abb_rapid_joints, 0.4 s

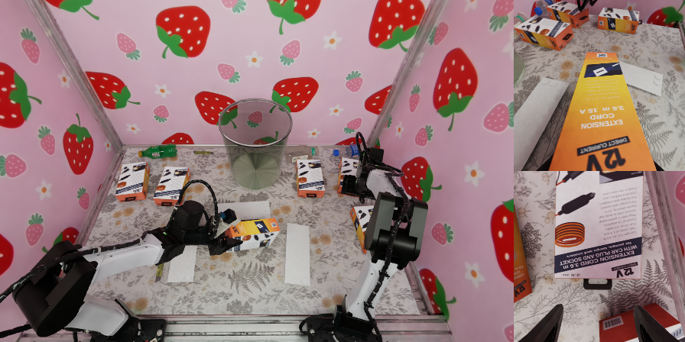R joints -16 113 82 -35 0 -1, 446 -431 81, 41 -11 -91, -25 -97 0, 71. L joints -38 85 37 11 30 19, 251 6 120, 25 -82 -51, -95 -30 2, 50. Camera -116 -57 885, 63 0 -77, -1 -100 0
T_ROB_R: MoveAbsJ [-16.3,112.9,82.3,-34.9,-0.2,-1.4], vmax, fine, tool0;
T_ROB_R: g_MoveTo 71.4;
T_ROB_L: MoveAbsJ [-37.6,85.0,37.0,11.4,30.0,19.2], vmax, fine, tool0;
T_ROB_L: g_MoveTo 49.7;

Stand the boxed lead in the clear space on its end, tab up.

T_ROB_R: g_MoveTo 72.5;
T_ROB_L: MoveAbsJ [-42.3,84.2,61.3,-38.6,16.8,29.4], vmax, fine, tool0;
T_ROB_L: g_MoveTo 37.2;
